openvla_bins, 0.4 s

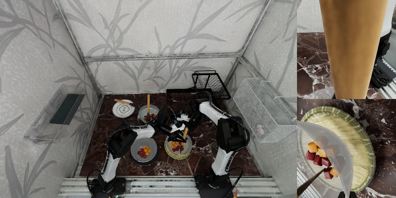R 255 227 866, -33 82 47, 68 -15 72, 5. L 218 246 779, 86 44 -24, -47 52 -72, 17. Camera 904, -4 -66 -75

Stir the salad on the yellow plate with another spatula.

128 128 128 128 128 128 4 119 118 137 180 146 107 0
